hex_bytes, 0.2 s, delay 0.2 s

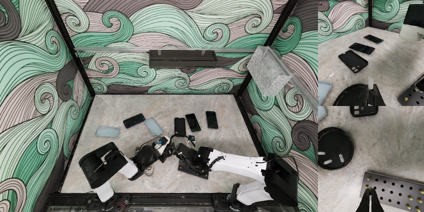R 147 823 333, -5 89 46, 99 11 -10, 4. L 61 793 391, 74 22 63, 65 1 -76, 10. Camera 908, 0 77 64, 100 0 0

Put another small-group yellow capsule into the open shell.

8B07A778B9307D36C3FA0800800800800800800ECB
